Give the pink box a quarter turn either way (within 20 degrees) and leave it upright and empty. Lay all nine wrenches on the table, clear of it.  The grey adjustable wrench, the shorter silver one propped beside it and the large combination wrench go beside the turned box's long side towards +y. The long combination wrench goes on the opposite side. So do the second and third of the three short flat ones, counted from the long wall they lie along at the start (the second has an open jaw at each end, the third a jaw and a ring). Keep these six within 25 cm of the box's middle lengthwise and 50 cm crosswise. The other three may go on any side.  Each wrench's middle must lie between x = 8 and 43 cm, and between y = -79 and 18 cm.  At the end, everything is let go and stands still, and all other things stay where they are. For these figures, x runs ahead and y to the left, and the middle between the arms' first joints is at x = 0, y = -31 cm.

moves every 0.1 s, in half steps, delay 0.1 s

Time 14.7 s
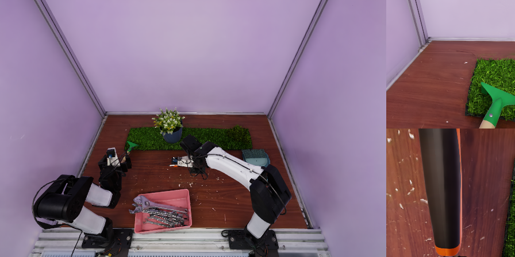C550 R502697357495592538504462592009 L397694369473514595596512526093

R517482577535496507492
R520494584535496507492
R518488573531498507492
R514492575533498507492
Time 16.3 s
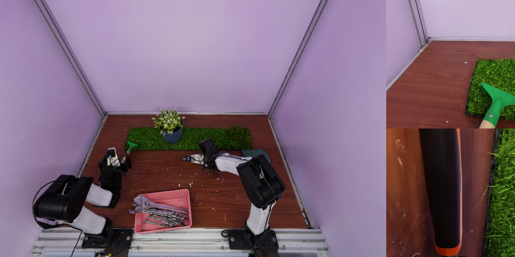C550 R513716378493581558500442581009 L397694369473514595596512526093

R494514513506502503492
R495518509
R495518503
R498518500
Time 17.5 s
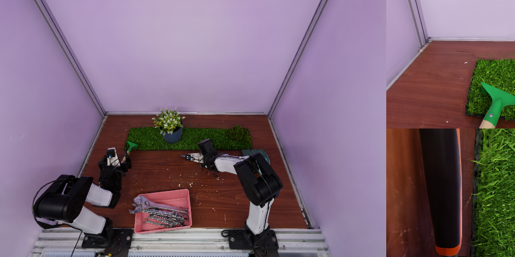C550 R512717381492577563502437577009 L397694369473514595596512526093

R502516488492500499492
R502516488492500499525
R502516488492500499525
R502514488494500499519
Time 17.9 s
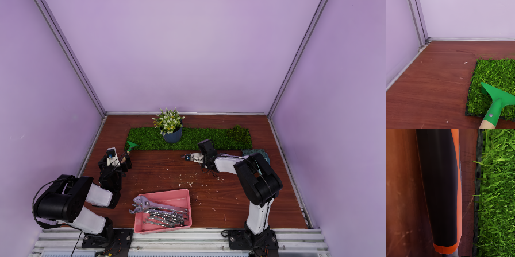C550 R512720380492580560502440580033 L397694369473514595596512526093

R502494498
R502492498
R502492498
R504464484
R506438473506500499500
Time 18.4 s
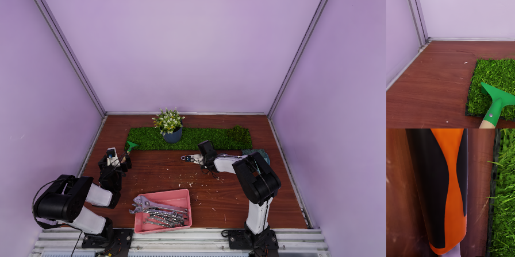C550 R512720379492580560503440580033 L397694369473514595596512526093

R491410448495498505500
R466386439488498514500
R443386433477496521500
R433396432466496525500
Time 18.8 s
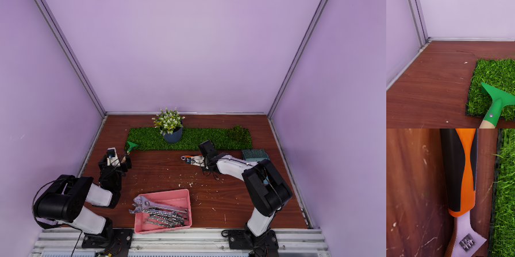C550 R510709370488584553503447585033 L397694369473514595596512526093

R434410424458498526500
R437420414452498525500
R438420408452498525500
R435416406452496527500
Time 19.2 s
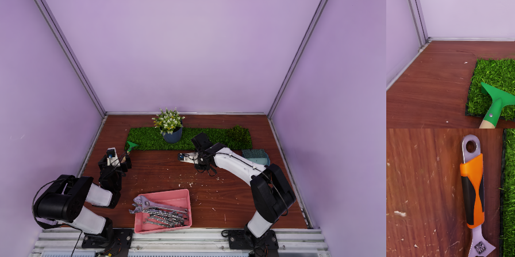C550 R500698359477591533507467594033 L397694369473514595596512526093

R436426408454496526500
R438436412456496524500
R446452424463496521500
R446464426465498519500
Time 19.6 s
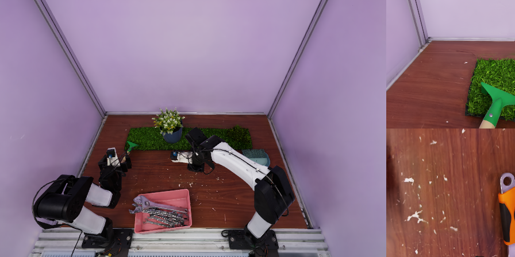C550 R491689346466593513508489599033 L397694369473514595596512526093

R440470427467498520500
R435470428469496520500
R429470431471496522500
R427472431470498524500
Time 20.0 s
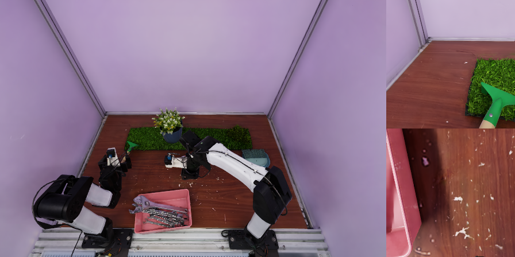C550 R483688334460592496508508599033 L397694369473514595596512526093

R425474431470498524500
R440474451479498519500
R438484453481498520500
R434492452481498521500
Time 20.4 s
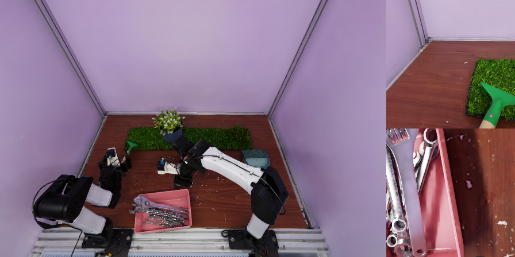C550 R476687324455588483507523597033 L397694369473514595596512526093

R427498445480498523500
R440500455483498520500
R447510472490498517500
R455514488496500516500
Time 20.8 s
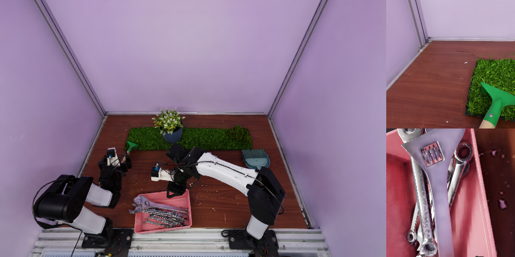C550 R469690316450583474505533594033 L397694369473514595596512526093

R459520490498498514500
R463518493500498512500
R464510497502498512500
R466504499504498513500
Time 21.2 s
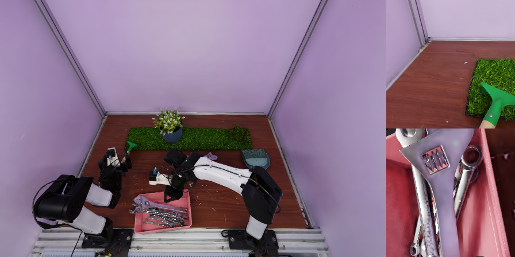C550 R466695314449581472505536593033 L397694369473514595596512526093

R470502500504498513500
R470502498505496511500
R472502498503496510500
R472502498503496510500
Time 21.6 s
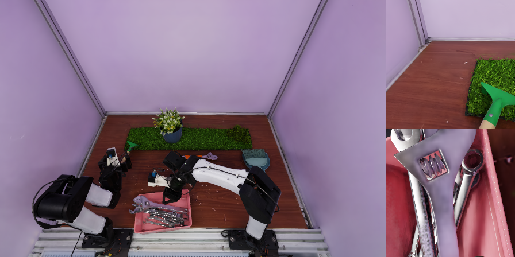C550 R464698313448581472505536593033 L397694369473514595596512526093

R476500499503496510500
R480494501505496509500
R480490501505496509500
R482488501505496509500
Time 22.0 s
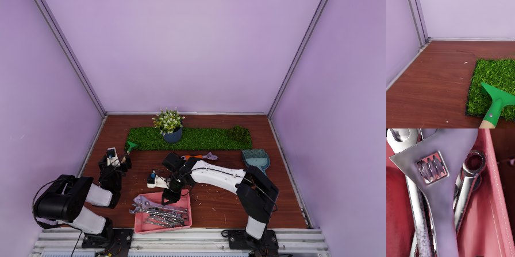C550 R464699313448580471505537593033 L397694369473514595596512526093

R481488503505496509500
R483488504505496509500
R486490502503496507500
R488490502503498507500
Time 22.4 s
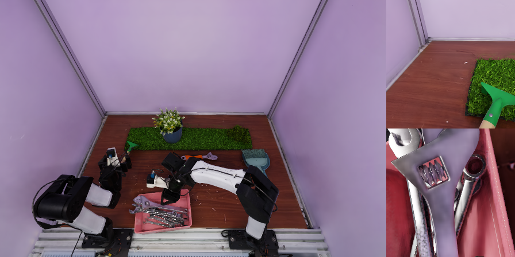C550 R463699313447580471504536593033 L397694369473514595596512526093

R492492503
R493492503
R496494501
R498494502
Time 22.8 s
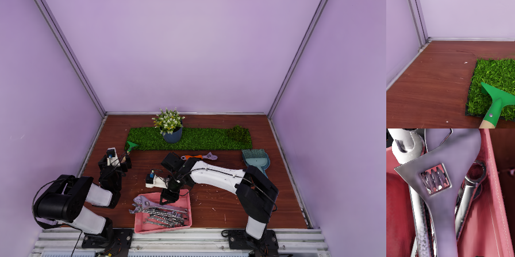C550 R462698313445579472503536593033 L397694369473514595596512526093

R500496502
R500496502
R500496502
R500496500
R500496500
R500496502
R500496502
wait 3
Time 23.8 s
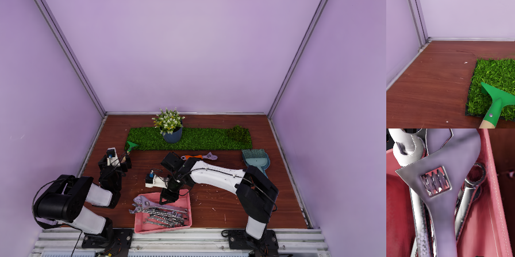C550 R461698313445579472503535594033 L397694369473514595596512526093

hold
R495504495498494498500
R487512492498488498500
R482524487497484495500
R483540479493482491500
R489544476492484489500
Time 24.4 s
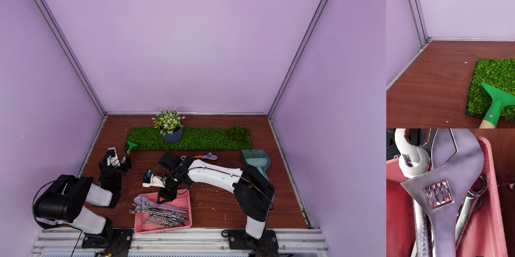C550 R458698313446578469497535594033 L397694369473514595596512526093

R493536479493488489500
R496530483493492491500
R496528485495494493500
R500528488495496493500
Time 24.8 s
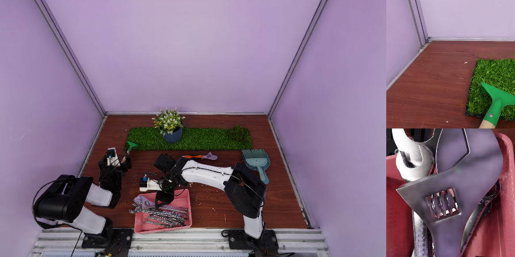C550 R456701311450579465493536593033 L397694369473514595596512526093

R498528486495496491500
R496528485495496491500
R498526488495496493500
R501524490495498493500
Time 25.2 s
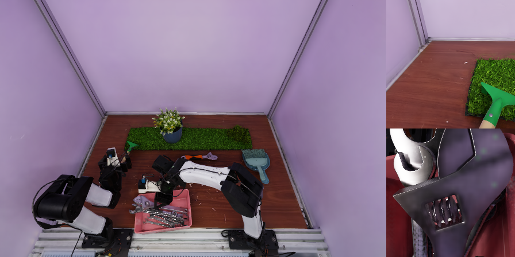C550 R455703310451579464492537593033 L397694369473514595596512526093

R505520493495498493500
R505518495495498493500
R505518495495498493500
R505518495495500493500
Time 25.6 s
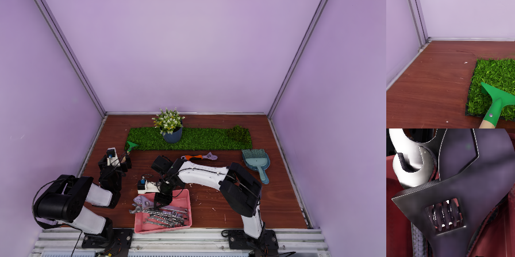C550 R455704309452579463491537592033 L397694369473514595596512526093

R507516493497500493500
R505510495
R505506497
R503506496
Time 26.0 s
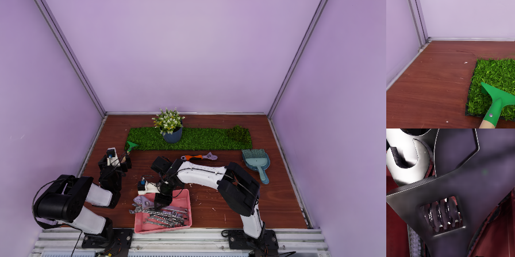C550 R455705309453580462492539592033 L397694369473514595596512526093

R502506498
R502504498
R502504500
R502504500
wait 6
R502502500500500500467
R502502500500500500467
R502502500500500500478
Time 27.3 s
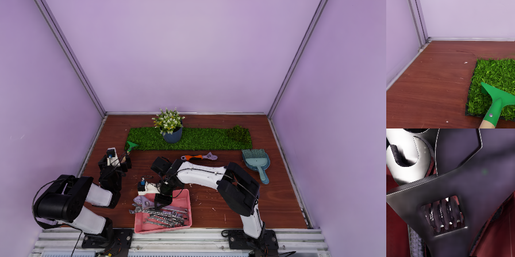C550 R455705309454580462492539592024 L397694369473514595596512526093

R502502500500500500478
R502502500500500500478
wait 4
R498476500
R496450499
R494422501506502485490
R487394504512504473490
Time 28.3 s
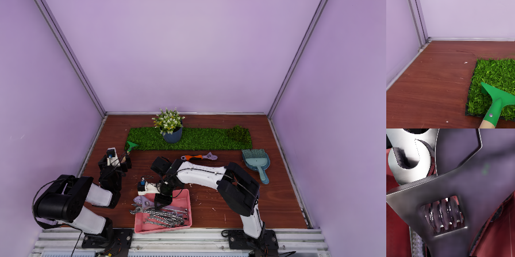C550 R456704309456582462493539592024 L397694369473514595596512526093

R490390511515510466490
R500402514515518464490
R519432525509530463490
R529452535507542465490
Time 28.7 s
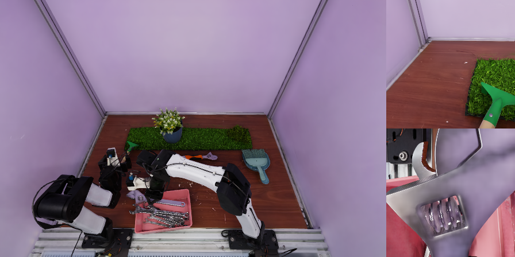C550 R452690311469590471504532595024 L397694369473514595596512526093

R532464545504550472490
R527464552505554480490
R518462561508556489490
R512460570509558493490
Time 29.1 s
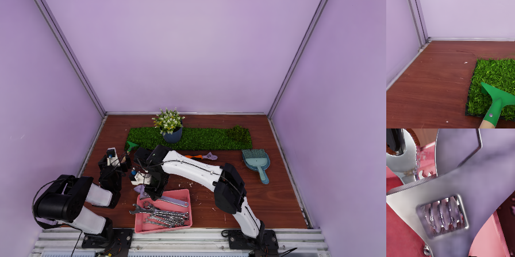C550 R457690316480595477530528591024 L397694369473514595596512526093

R508462572508560497490
R506464572508560499490
R504466569510560501490
R502466569512558502490
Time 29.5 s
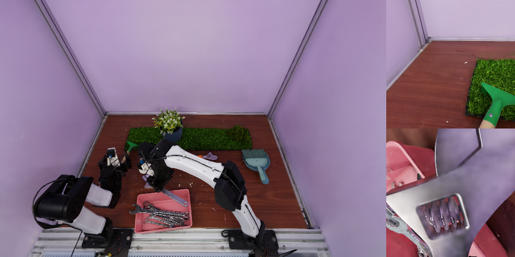C550 R460691324481597484556523579024 L397694369473514595596512526093

R498466570512558504490
R495466574514560504490
R493466576515560506490
R493466576515562506490
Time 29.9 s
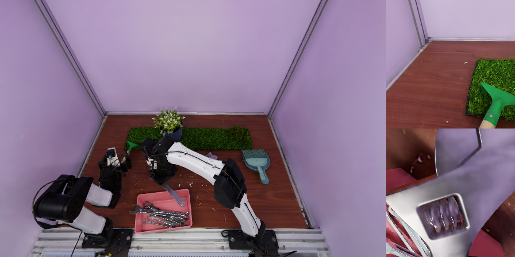C550 R462692331484598491577518562024 L397694369473514595596512526093

R491466576517560508490
R489466575517562508490
R487468575519560509490
R487468575519560509490
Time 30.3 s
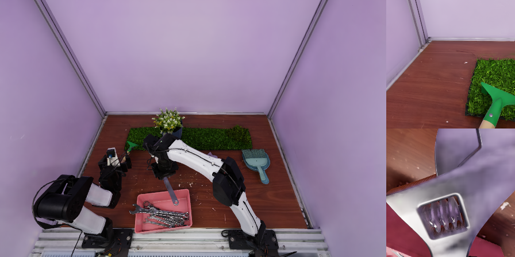C550 R462693338486599497591514539024 L397694369473514595596512526093

R487470575521560509490
R487470575521560509490
R489474579521560509490
R488476581521562507490
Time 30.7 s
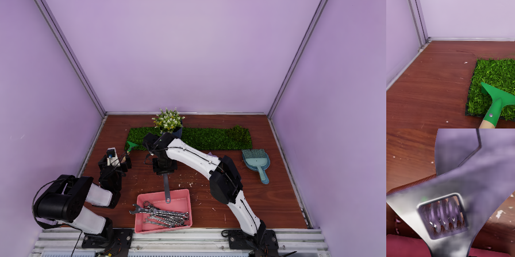C550 R462696344488599504598511514024 L397694369473514595596512526093

R492490588521562505490
R495502590520562503490
R500522583516548498490
R501534575515534496490
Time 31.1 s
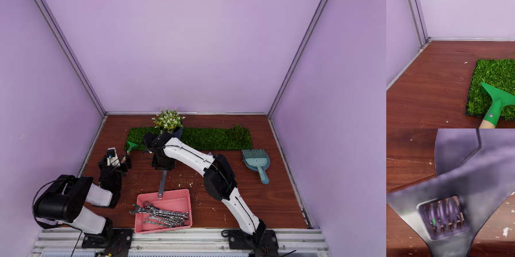C550 R461703352494599508599507489024 L397694369473514595596512526093

R503538567513522496490
R500520559516516498490
R498520556518510501490
R497516552520508501490
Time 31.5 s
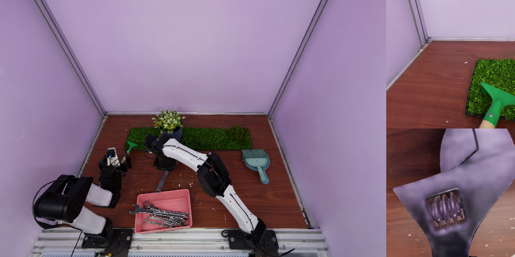C550 R462712355498600505598503481024 L397694369473514595596512526093

R499520548518506501490
R504522543516506498490
R507522539515504496490
R505514533512504498490
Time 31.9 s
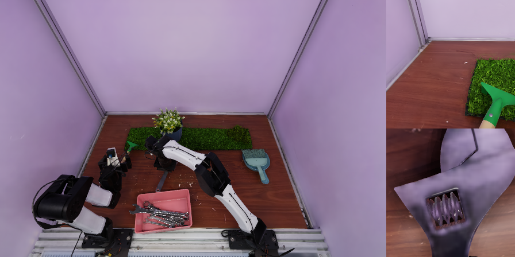C550 R461717358498600509598504481024 L397694369473514595596512526093

R506516527510504499490
R507518525508504499490
R505520521506504499490
R503514521506504501490
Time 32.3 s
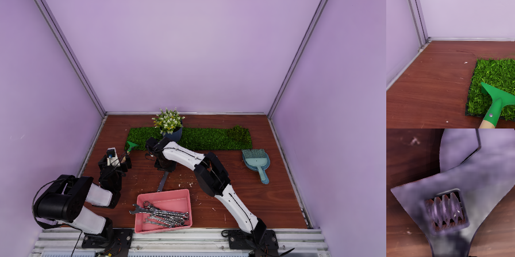C550 R461719359498599511598504481024 L397694369473514595596512526093

R505518519504504499490
R506516517
R506512517
R506510517
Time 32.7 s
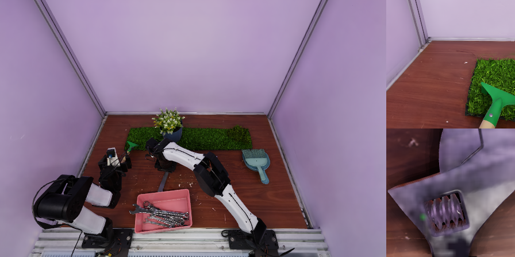C550 R461720359498599512598505480024 L397694369473514595596512526093

R506508517
R506508517
R506508517
R506506515
R506504513
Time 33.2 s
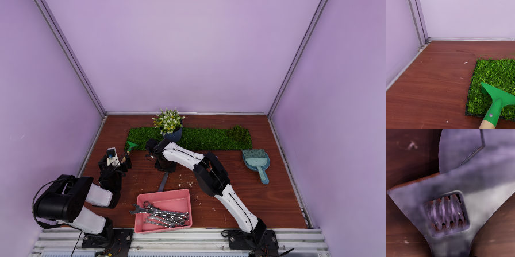C550 R461722360498599513598504480024 L397694369473514595596512526093

R505500511
R505498509
R503496505
R500494500
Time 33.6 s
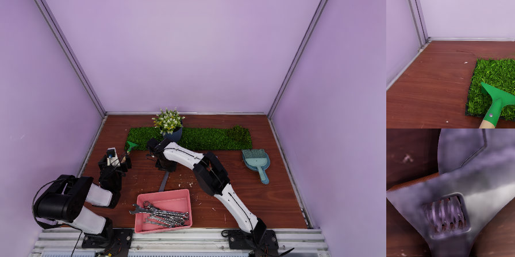C550 R462722361498599513598504479024 L397694369473514595596512526093

R500496500
R500494500
R498494502502500502514
R498494502502500502512
R498496502502500502510
R498496498
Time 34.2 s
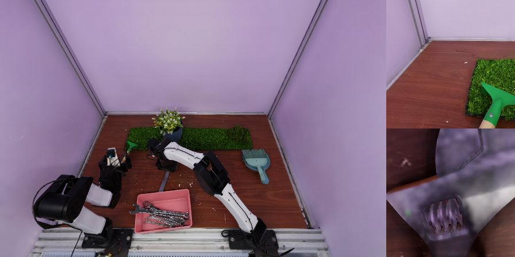C550 R462722362498599513597504478035 L397694369473514595596512526093

R497496495
R497496493
R498466488502492500500
R499434482504488501500
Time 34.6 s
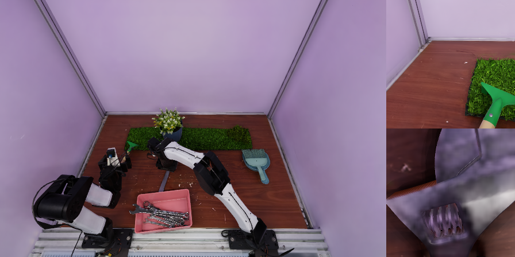C550 R462722362498599513597505478035 L397694369473514595596512526093

R502418470507472505500
R500402458513458510500
R495398447518448515500
R488406446520442517500
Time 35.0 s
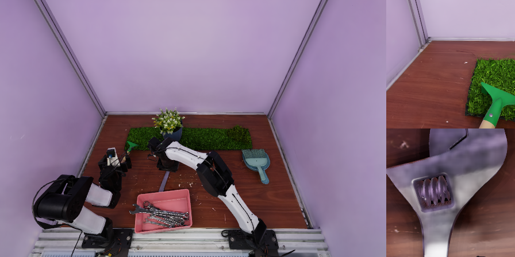C550 R465714356496599514599505491035 L397694369473514595596512526093

R481420451522440517500
R481432451520438517500
R483434451520438517500
R481430451520438519500
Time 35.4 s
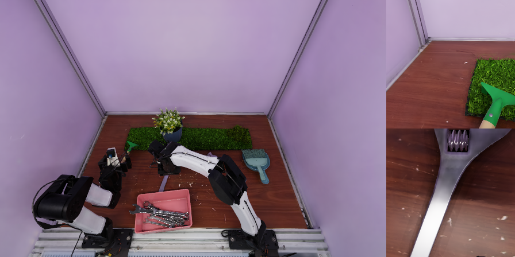C550 R466707348487597519598509518035 L397694369473514595596512526093

R479426449519438521500
R477426448519436521500
R480432443519436521500
R480436441520436519500
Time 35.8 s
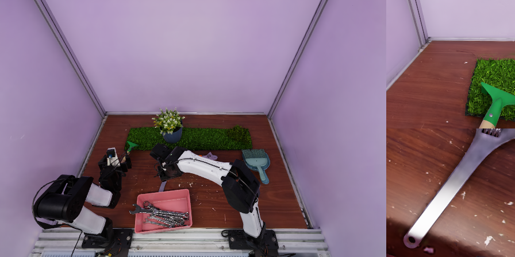C550 R466699341476595521589513544035 L397694369473514595596512526093

R483442435520436519500
R481444433519436521500
R482450429517436521500
R482454427517436521500
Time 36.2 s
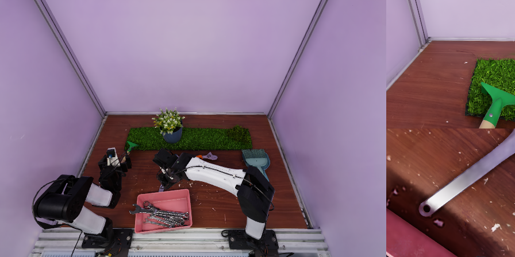C550 R466694331466592519572513568035 L397694369473514595596512526093

R480460424519436521500
R483464421519436521500
R484468417519436523500
R482468417517436523500
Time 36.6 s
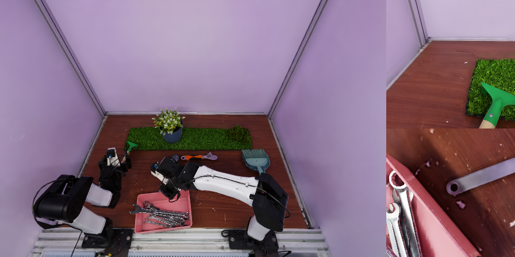C550 R467693319457589514550511586035 L397694369473514595596512526093

R480478414517436525500
R475486418517438525500
R477486438513452522500
R472494458509466520500
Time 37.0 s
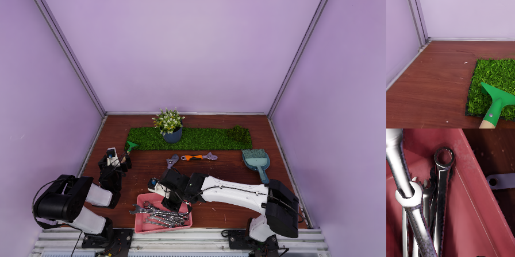C550 R467695308451587506525507597035 L397694369473514595596512526093

R467498475507476519500
R469506477506480517500
R471508478504482515500
R471506480504484515500
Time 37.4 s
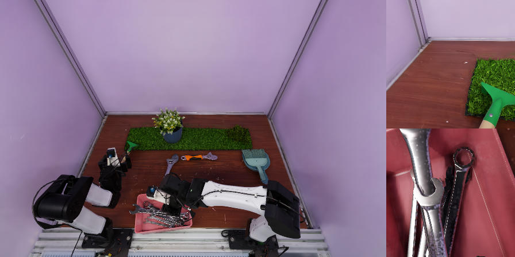C550 R465697306447585505518505598035 L397694369473514595596512526093

R472508482502484512500
R474508482503486510500
R476508482501486510500
R477508480501486510500
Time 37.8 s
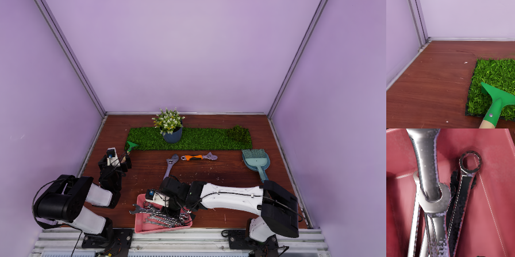C550 R464700305446584505515504599035 L397694369473514595596512526093

R478508483501486508500
R480502483501488508500
R482498483499490508500
R486494486499490508500
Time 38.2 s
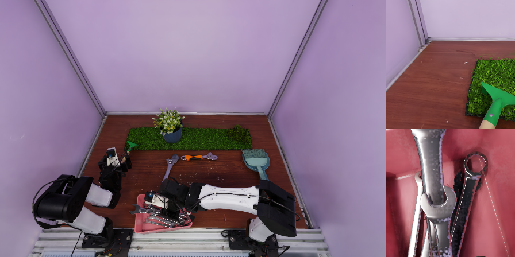C550 R463702304445583504513504599035 L397694369473514595596512526093

R488494486499490508500
R488496486499490508500
R488496486499492508500
R490494488499492506500
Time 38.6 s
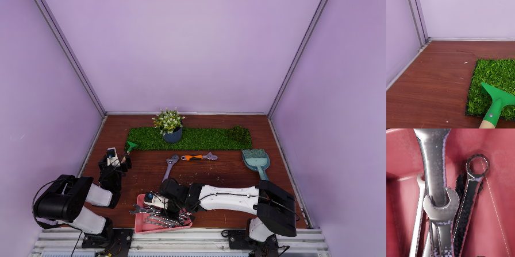C550 R462702304444583503512504599035 L397694369473514595596512526093

R491494491499494504500
R495494495
R496496497
hold
